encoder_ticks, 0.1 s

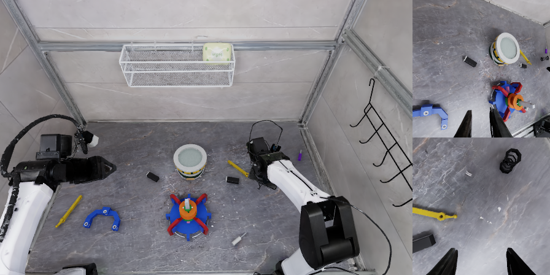R joints 14 89 63 -44 21 40, 341 -289 108, 36 -29 -89, -52 -85 6, 56. L joints 4 68 71 -58 27 -7, 298 251 249, 53 -42 -74, -8 -89 45, 19. Camera -120 -51 885, 65 -1 -76, -2 -100 0
2203,3066,2762,1544,2288,2503,56,2091,2826,2856,1388,2353,1963,19

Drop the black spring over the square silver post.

2152,3093,2768,1625,2271,2480,51,2091,2826,2856,1388,2353,1963,18
